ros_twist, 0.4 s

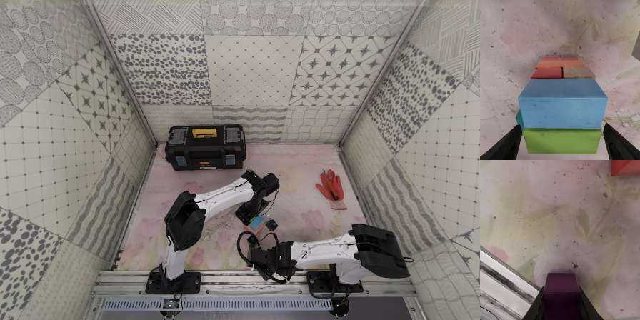R 60 -42 25, 19 16 -97, 64 -77 0, 29. L 223 8 117, 0 0 -100, -70 71 0, 82. Camera -117 61 903, 63 -1 -78, -1 -100 1

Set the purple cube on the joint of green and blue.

right_twist: {linear: {x: 0.000, y: 0.002, z: 0.033}, angular: {x: 0.01, y: 0.00, z: 0.00}}
right_gripper: {position: 0.021}
left_twist: {linear: {x: 0.019, y: 0.003, z: 0.089}, angular: {x: -0.04, y: 0.04, z: 0.00}}
left_gripper: {position: 0.082}
